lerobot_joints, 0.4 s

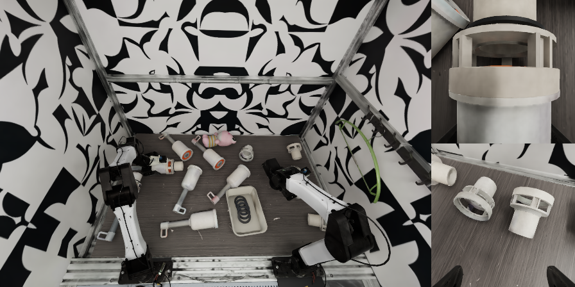R joints 19 87 61 -55 44 86, 310 -329 134, 32 -63 -70, -93 -35 -10, 79. L joints 14 132 105 -56 34 106, 475 328 42, 22 -51 -83, -97 -1 -25, 71. Camera -91 66 900, 65 -5 -76, -3 -100 4
{"right_j1.pos": 18.5, "right_j2.pos": 87.3, "right_j3.pos": 60.8, "right_j4.pos": -54.5, "right_j5.pos": 44.2, "right_j6.pos": 86.1, "right_grip.pos": 91, "left_j1.pos": 14.2, "left_j2.pos": 132.0, "left_j3.pos": 104.7, "left_j4.pos": -55.6, "left_j5.pos": 33.8, "left_j6.pos": 105.8, "left_grip.pos": 81}

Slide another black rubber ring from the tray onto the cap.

{"right_j1.pos": 12.8, "right_j2.pos": 97.8, "right_j3.pos": 65.8, "right_j4.pos": -61.8, "right_j5.pos": 47.1, "right_j6.pos": 97.1, "right_grip.pos": 91, "left_j1.pos": 14.3, "left_j2.pos": 132.4, "left_j3.pos": 104.9, "left_j4.pos": -56.2, "left_j5.pos": 33.7, "left_j6.pos": 106.2, "left_grip.pos": 65}
